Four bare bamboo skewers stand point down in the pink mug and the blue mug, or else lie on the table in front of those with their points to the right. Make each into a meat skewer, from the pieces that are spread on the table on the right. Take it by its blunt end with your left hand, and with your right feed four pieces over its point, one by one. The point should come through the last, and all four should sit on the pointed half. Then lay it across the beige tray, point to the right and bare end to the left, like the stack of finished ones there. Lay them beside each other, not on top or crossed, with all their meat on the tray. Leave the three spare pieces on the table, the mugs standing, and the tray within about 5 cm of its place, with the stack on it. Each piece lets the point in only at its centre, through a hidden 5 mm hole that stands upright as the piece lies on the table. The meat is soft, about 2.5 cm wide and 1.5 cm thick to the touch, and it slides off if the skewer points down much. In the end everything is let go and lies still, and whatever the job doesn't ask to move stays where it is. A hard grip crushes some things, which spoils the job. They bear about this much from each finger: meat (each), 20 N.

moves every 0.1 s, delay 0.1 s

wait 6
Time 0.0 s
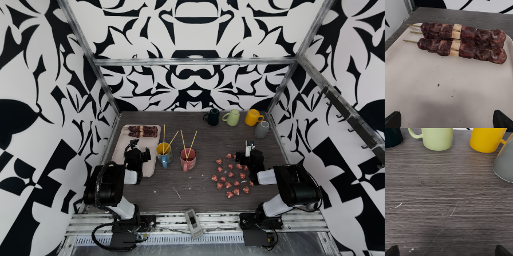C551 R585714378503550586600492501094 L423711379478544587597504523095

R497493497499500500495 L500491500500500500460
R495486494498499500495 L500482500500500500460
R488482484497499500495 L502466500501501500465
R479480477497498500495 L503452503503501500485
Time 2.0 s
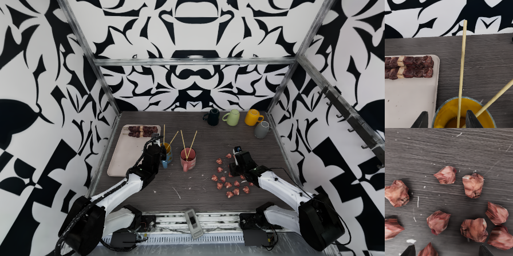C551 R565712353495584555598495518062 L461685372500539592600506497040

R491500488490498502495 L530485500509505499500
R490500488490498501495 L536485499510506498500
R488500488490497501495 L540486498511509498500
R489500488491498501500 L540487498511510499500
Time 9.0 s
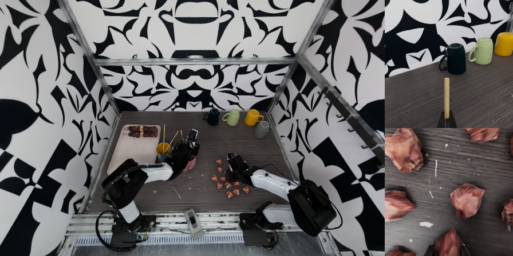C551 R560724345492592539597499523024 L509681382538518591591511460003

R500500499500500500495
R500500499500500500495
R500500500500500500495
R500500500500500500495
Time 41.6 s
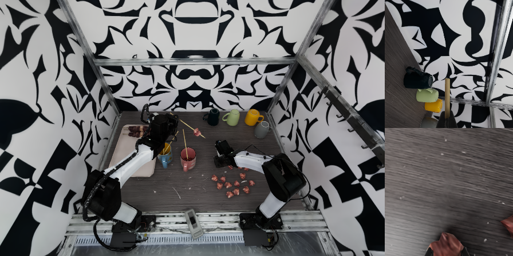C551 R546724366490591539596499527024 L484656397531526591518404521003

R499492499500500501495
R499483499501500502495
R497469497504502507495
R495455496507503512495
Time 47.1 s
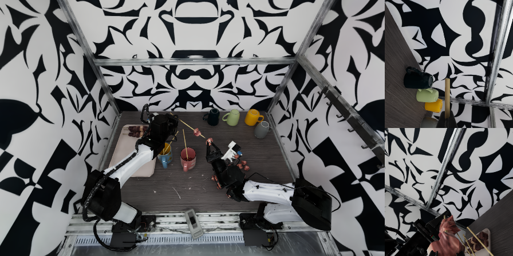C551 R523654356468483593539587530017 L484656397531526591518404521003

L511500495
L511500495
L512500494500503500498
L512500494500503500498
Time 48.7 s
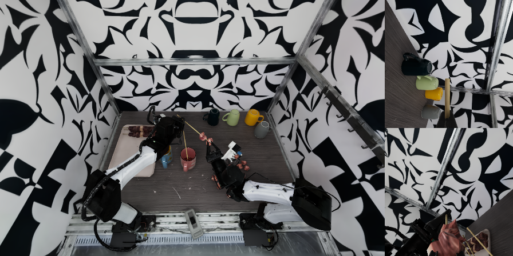C551 R523654356469483593539587529017 L493656392539526588520404519003

L510500495500503500498
L511500494
L511500494500503500498
L511500494
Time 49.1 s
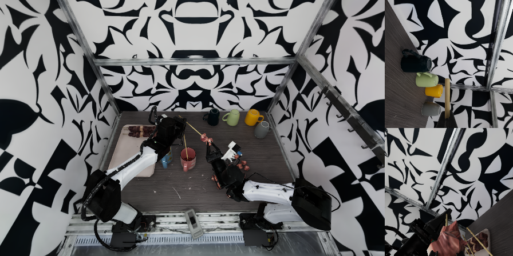C551 R523654356469483593539587529017 L496656391541526588520404519003

L511500494500503500498
L511500494
L511500494500503500498
L509500495
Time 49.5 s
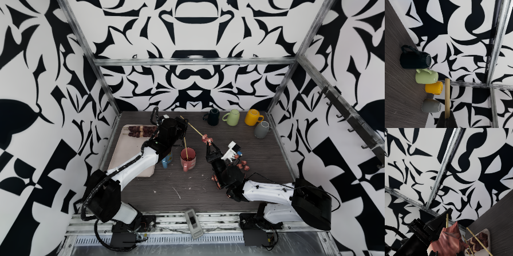C551 R523654356469483593539587529017 L498655390543526587521404518003

L506500497
L504500497
L504500497
L504500498
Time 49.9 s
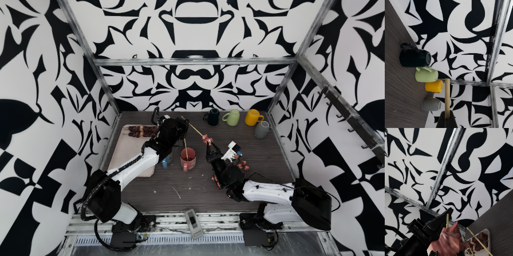C551 R523654356469483593539587529017 L499655389543526586521404518003

L502500499
hold
hold
hold
R500500500500499500535
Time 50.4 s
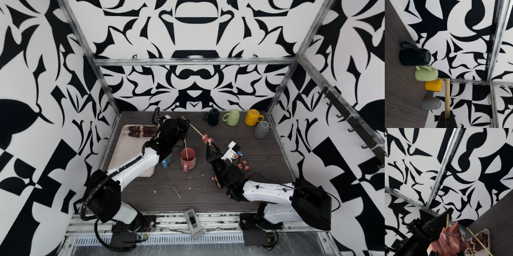C551 R523654356469483593539587529017 L499655389544526586521404518003

R500500500500500500535
R504503492500500500520
R507505484
R514511473499499498500
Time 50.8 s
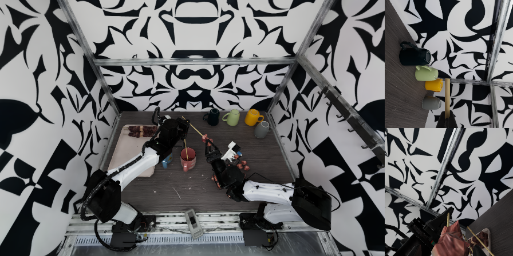C551 R522654355467483593539587529052 L499655389544526586521404518003

R522516466498500496500
R522513474499502496500
R520523478495501490500 L497500502
R518536481491500483500 L494500504500498500498
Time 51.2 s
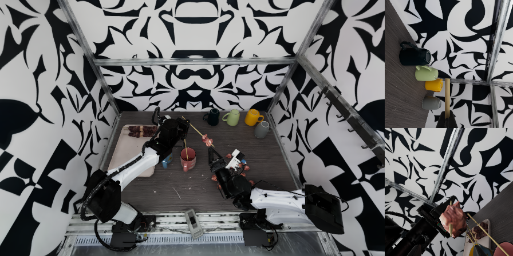C551 R526655346464484592537588530052 L499655389544526586521404518003

R515536484492500483500 L494500503
R517543493490499481500 L489500506500497500498
R518555502487498477500 L483500510500495500498
R517551503488498479500 L483500510500495500498
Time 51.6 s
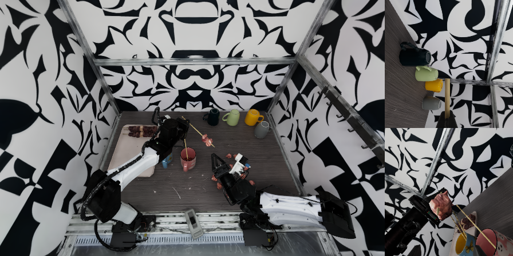C551 R530661341461494592546585525052 L498655390543526586521404518003

R518552505487496479500 L481500511500495500498
R517556506485494477500 L479500511500494500498
R516550506487495481500 L481500510500495500498
R517551505486493480500 L481500510500495500498
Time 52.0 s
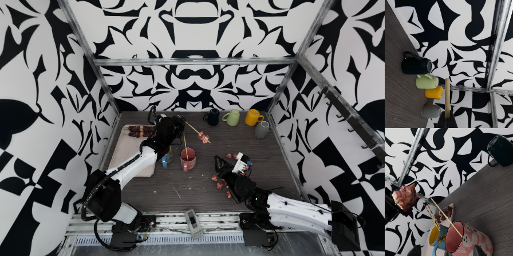C551 R536671344461510591560578517052 L493656393539526589520404519003

R517553505485492479500 L482500509500495500498
R516546504488493482500 L485500507500496500498
R516546503487491481500 L486500507500496500498
R516546503487490481500 L486500506500497500498
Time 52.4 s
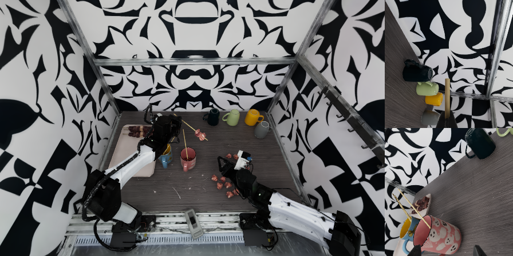C551 R541683348460530586573568510052 L488656395535526590519404520003

R515539503489492483500 L488500505
R514540504488491482500 L489500505500497500498
R514539505488489481500 L491500504
R513529506491491485500 L493500503
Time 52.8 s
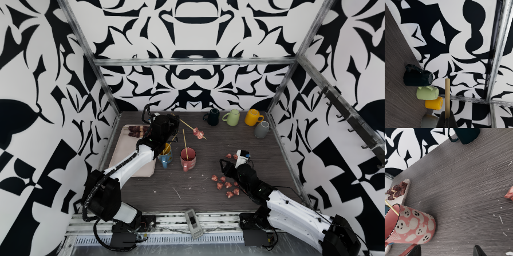C551 R547694350462547580582557505052 L485656396533526591519404520003

R512523506491490485500 L494500503
R510520507491489484500 L496500502
R513522510489489480500 L497500501
R515525509487490478500 L497500501
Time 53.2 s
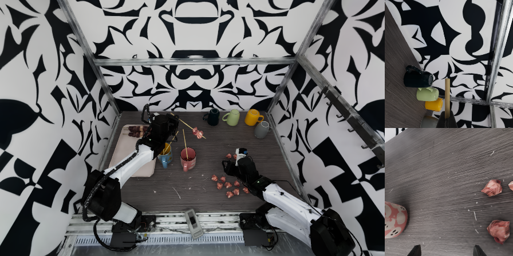C551 R552703353467563571590544503052 L485656397532526591518404521003

R513523505486489478500 L496500502
R513521504486489478500 L497500501
R511515500490492484500 L498500501
R512515498489492483500
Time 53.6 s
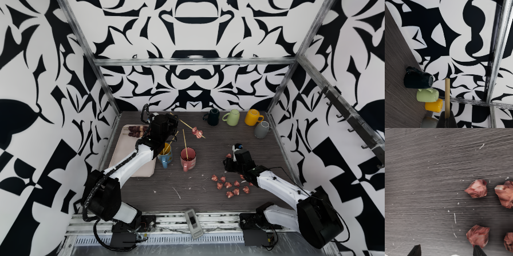C551 R555709357476578558597525506052 L484656397531526591518404521003

R513514497489493482500
R512512499490495484500
R513511499491496485500
R514512497491496485500
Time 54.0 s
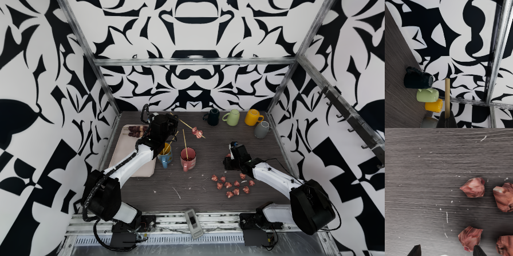C551 R556712358483586549598513511052 L484656397531526591518404521003

R514511497491497486500
R514511498493498488500
R514511497495498491500
R513510497496499493500
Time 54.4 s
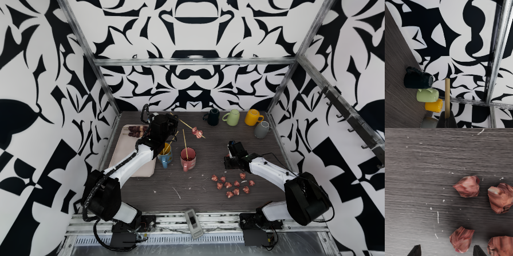C551 R558715359491590542599504514052 L484656397531526591518404521003

R511507497497499495500
R510505498498500496500
R508503498499500497500
R507503498499500497500
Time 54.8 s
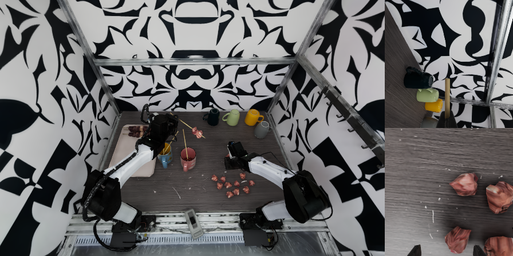C551 R559716359492591541599502515052 L484656397531526591518404521003

R507503498499501497500
R507503498499501497500
R507503498499501497500
R505503497
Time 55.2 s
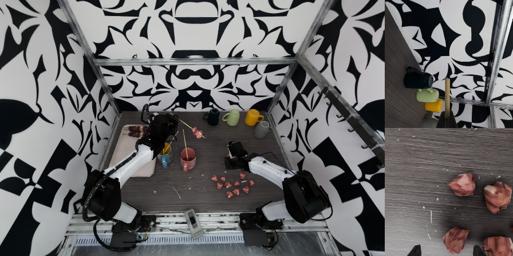C551 R560716359493591541599501515052 L484656397531526591518404521003

R503503497
R502502497
R501502498
R501502498
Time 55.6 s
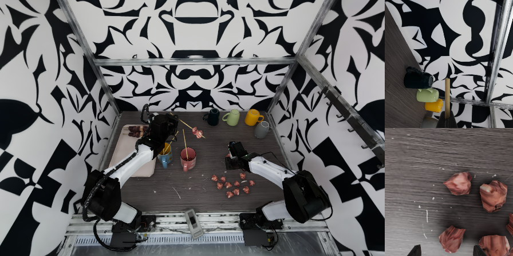C551 R561716358495591541599499515052 L484656397531526591518404521003

R500502498
R500502498
R500502499
R500502499
R500502499
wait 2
R501505499499500500495
R502510499500500500495
R502513500500500501495
R502513502501500501495
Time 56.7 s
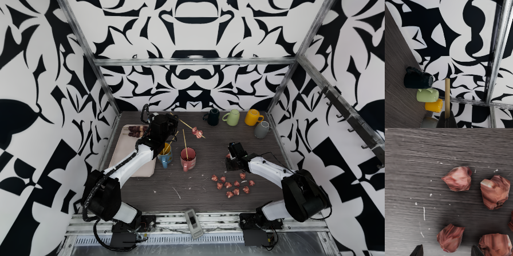C551 R562718357496592539599498514048 L484656397531526591518404521003

R500510506502500502495
R498508507503499502495
R497506507503499502495
R496504506503499502495
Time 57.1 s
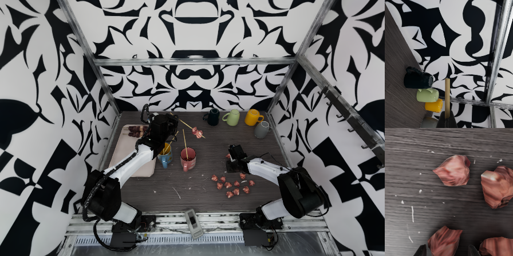C551 R563723356497593538599498514041 L484656397531526591518404521003

R496501506503499502495
R496499505503499502495
R497498504502499502495
R497499504502499502495
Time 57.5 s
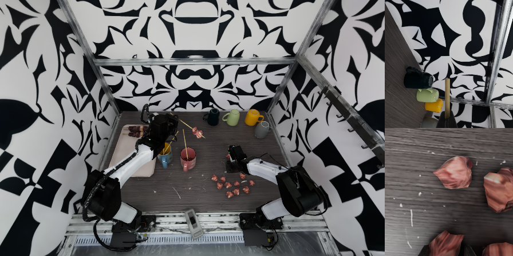C551 R563724357496592539599498514034 L484656397531526591518404521003

R497499503501499502495
R497498503501499502495
R498499503501499501495
R498499502501500501495
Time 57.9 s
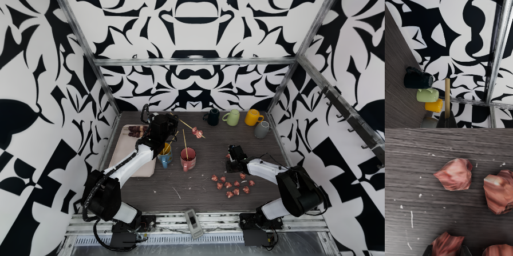C551 R563724358496592540599498514026 L484656397531526591518404521003

R499499502501500501495
R499499501500500501495
R499491500500500501495
R498483500501500501495
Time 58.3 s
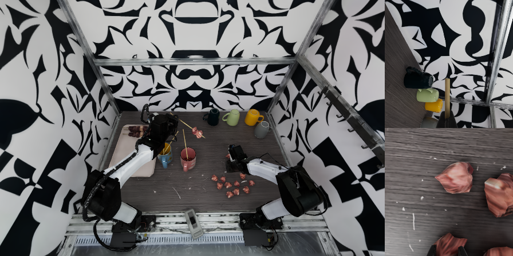C551 R562724358495591540599499515020 L484656397531526591518404521003

R494468499504502505495
R489452500508503510495
R483441502512505516495
R479439502514506520495
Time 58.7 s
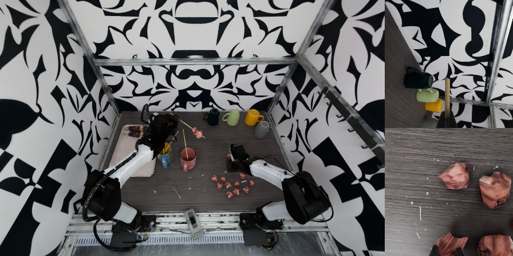C551 R562717357491590544599503513017 L484656397531526591518404521003

R476443500514506522508
R474446498513507524500
R473447497513507524500
R473448497514507525500
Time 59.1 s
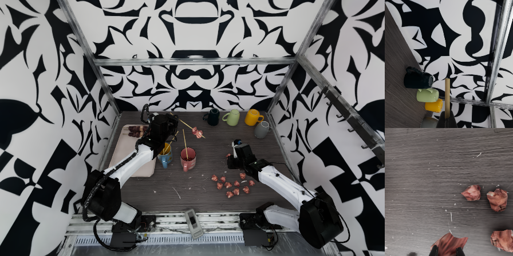C551 R555699357476577558597523510017 L484656397531526591518404521003

R473448498515508525500
R473447499516508526500
R473446500516509526500
R474444502517510527500
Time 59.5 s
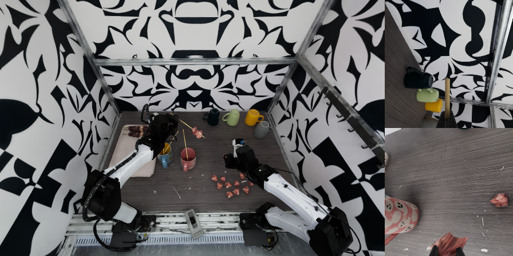C551 R547688355464564567591540511017 L484656397531526591518404521003

R475443503518511527500
R477442504518511527500
R479443505519512528500
R481443506519512529500
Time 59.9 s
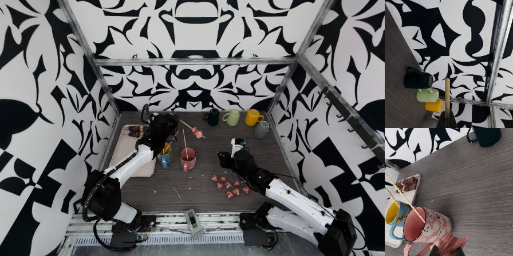C551 R537676354456546577581557513017 L484656397531526591518404521003

R484447506520512530500
R486448506520512531500
R488453506520512531500
R489456506520512531500
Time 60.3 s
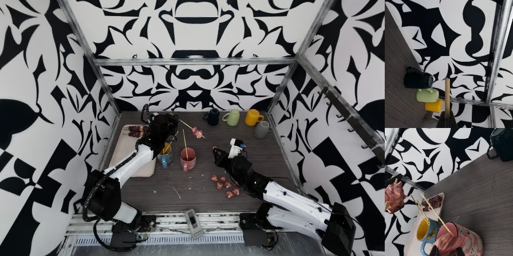C551 R530668354454524585568571517017 L484656397531526591518404521003

R491456505520511532500
R493456504521511533500
R497457502519509530500
R499458501516508527500
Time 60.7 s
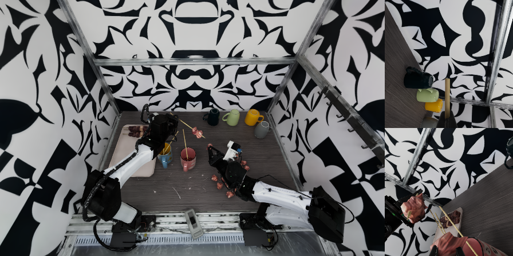C551 R524665356457503590555580523017 L484656397531526591518404521003

R502460499513506523500
R501465498510505518500
R499473498507503513500
R499477498506502509500
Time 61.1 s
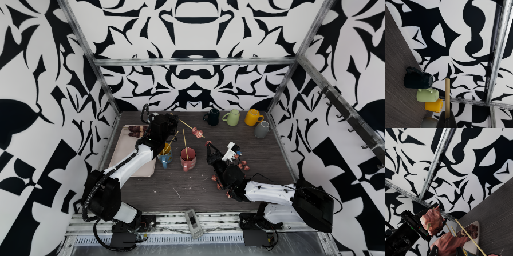C551 R523659357464488592543586528017 L484656397531526591518404521003

R500479499505501507500
R500480499504501506500
R500481498504501506500
R499482499503501505500
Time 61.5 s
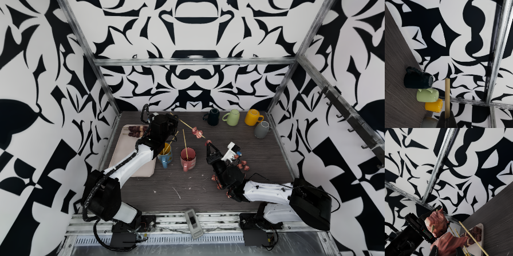C551 R523658357464486592542586529017 L484656397531526591518404521003

R499483498503501505500
R499485499503501504500
R500489499502500503500
R500494500
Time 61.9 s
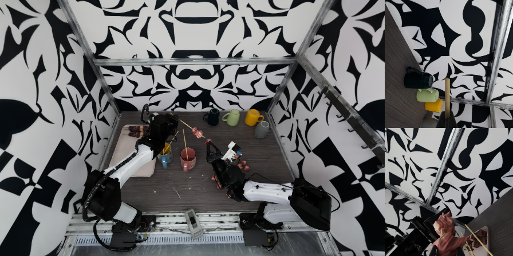C551 R523655357466482592539587531017 L484656397531526591518404521003

hold
hold
hold
hold
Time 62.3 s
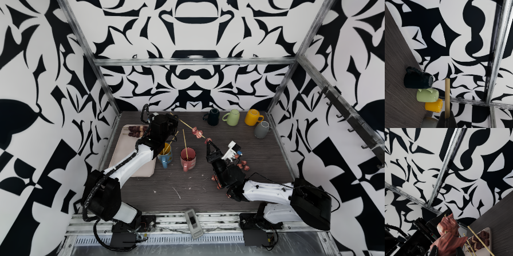C551 R523654357466482592538587531017 L484656397531526591518404521003

L503500498
L507500497500502500498
L511500495
L515500493500504500498
L519500491500505500498
L519500491500505500498
L521500489500505500498
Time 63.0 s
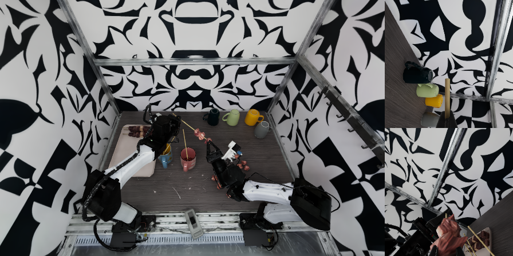C551 R523654357466482592538587531017 L488656395535526590519404520003

L521500489500505500498
L519500490500505500498
L511500494500503500498
L509500495500502500498
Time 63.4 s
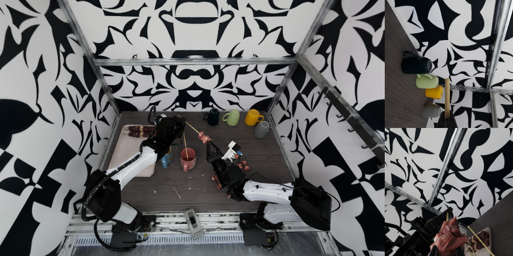C551 R523654357466482592538587531017 L494655392540526588520404519003

L509500495500502500498
L511500493500503500498
L510500494
L510500494500503500498
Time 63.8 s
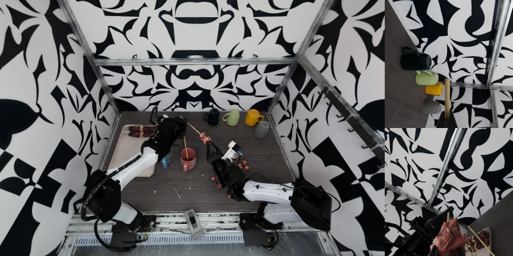C551 R523654357466482592538587532017 L497655391542526587521404518003

L510500494
L508500495
L506500496
L504500498
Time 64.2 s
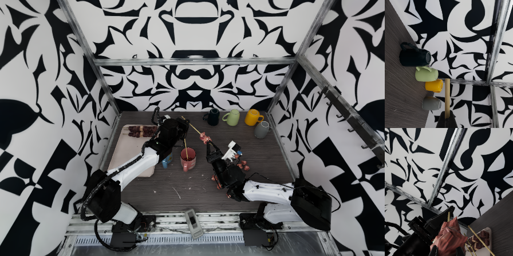C551 R523654356466482592538587532017 L499655389544526586521404518003

L502500499
hold
hold
hold
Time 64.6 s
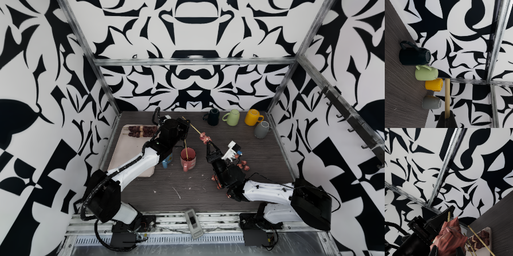C551 R523654356465482592538587532017 L500655389544526586521404518003

hold
hold
hold
R500501500500500500535
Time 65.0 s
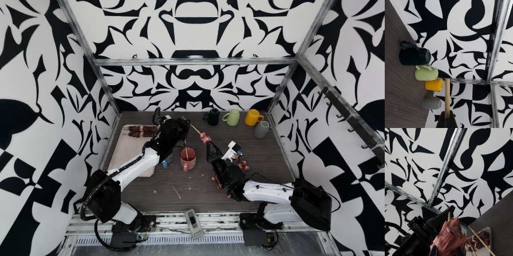C551 R523654356465482592538587532017 L500655389544526586521404518003

R500501500500500500535
R503503493500500500519
R507505485
R511509477500499498500
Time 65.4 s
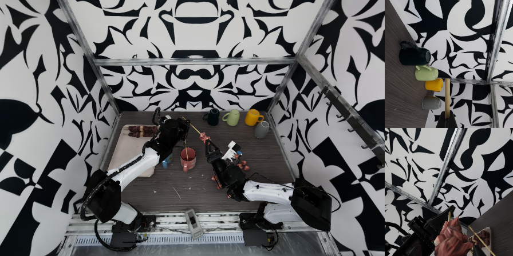C551 R523654356465481592538587532051 L500655389544526586521404518003

R515516472499499494500
R517522473498496487500
R515528475496494480500
R512537479495491474500 L488504500499500500498
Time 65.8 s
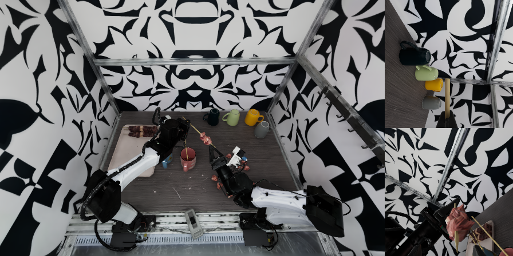C551 R527653347461481590536587535051 L500655389544526586521404518003

R504547480494488469500 L476508500498499501498
R497557486493487466500 L465512499497499501498
R494560490493487467500 L456516497496498502498
R495558494493488469500 L457518495496499503498
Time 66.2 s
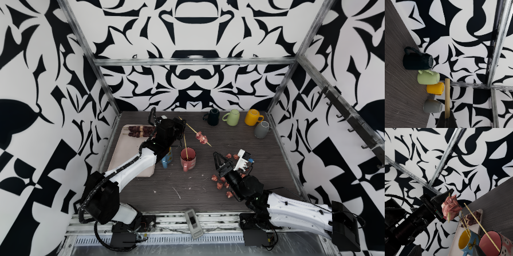C551 R530656341449490585547580538051 L493657390541527587520404520003

R495555495494489472500 L459520494495499503498
R496551496495489475500 L460522494494499504498
R496548497495489476500 L459523494493498505498
R497539497496491481500 L473518494495500504498
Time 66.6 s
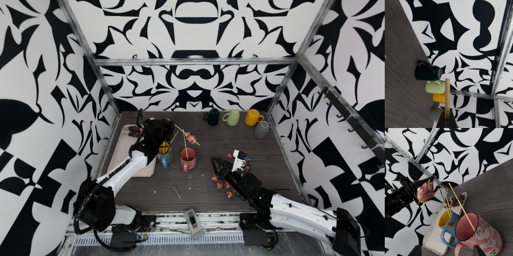C551 R529667341440506580560570539051 L478660390536531588520405525003

R497536498497491482500 L473519493494499504498
R496534499497490483500 L469522493492498505498
R496535502497490481500 L461525493490496506498
R496529501498492485500 L469521494492497505498
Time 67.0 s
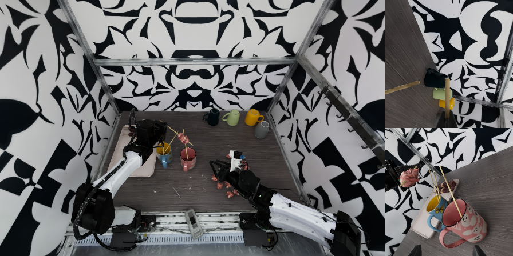C551 R529676341435520574567561542051 L466664391529537588521408532003

R495525500498491485500 L471523493491497505498
R495520502499490486500 L469524493490496505498
R495522505499490484500 L461526493488494506498
R495517503500492488500 L468521493490495505498
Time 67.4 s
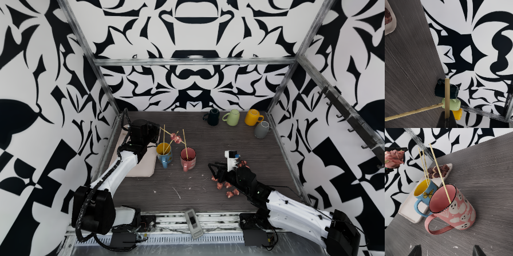C551 R528683342433532567572553546051 L455669390520545587522411540003

R496518501500491487500 L470519494490495505498
R497519501500491487500 L468518495489495506498
R499521503499490485500 L461519497488493507498
R499517501499492488500 L468516499490494505498
